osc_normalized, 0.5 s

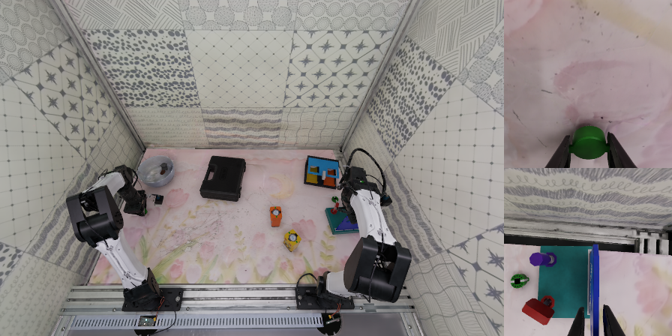R 245 -454 145, 3 -49 -87, -100 -7 0, 18. L 339 448 23, -4 0 -100, -99 -11 4, 35. Camera -106 -40 878, 63 -1 -78, -1 -100 1

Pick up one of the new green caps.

[0.000, 0.000, 0.000, 0.000, 0.000, 0.000, 0.31, 0.007, 0.002, 0.020, 0.000, -0.002, 0.000, 0.44]
